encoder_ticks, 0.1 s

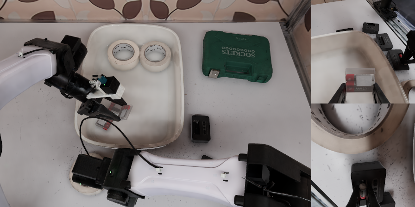R joints 74 113 78 -53 9 5, 128 41 42, 15 0 -99, 92 -36 14, 8. L joints -17 114 83 -63 56 96, 299 67 128, -29 -78 -55, -94 35 0, 41. Camera 0 2 729, 47 -5 -88, -4 -100 4
2888,3332,2935,1446,2146,2103,8,1854,3345,2990,1329,2689,3138,41

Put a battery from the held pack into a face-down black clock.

2888,3332,2931,1434,2150,2097,0,1854,3345,2990,1329,2689,3138,25
